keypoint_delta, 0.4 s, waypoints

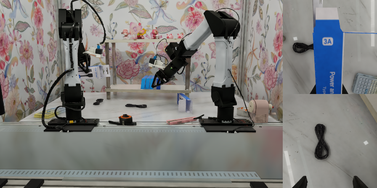R 73 214 1376, -64 71 30, 44 1 90, 61. L -281 141 1406, 30 95 4, -13 8 -99, 22. Camera 333, 0 19 98, 100 1 0

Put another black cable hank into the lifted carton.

R466524504503504473487503489 L497504503504498496505500487
